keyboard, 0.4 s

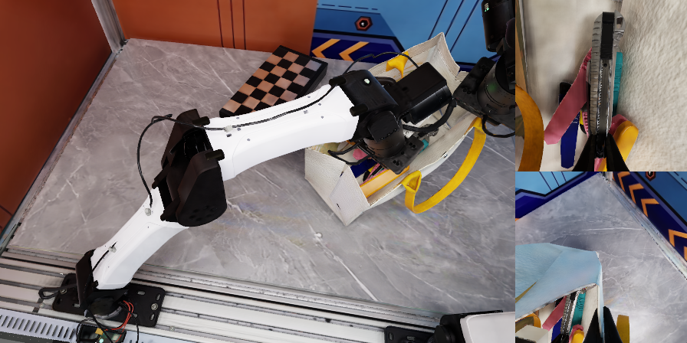R 369 406 398, 39 79 48, 73 5 -68, 4. L 256 531 397, 45 84 30, 62 -5 -78, 12. Camera 687, 0 83 56, 100 0 0

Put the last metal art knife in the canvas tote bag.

R> x4 L> d5 f12 w2 x12
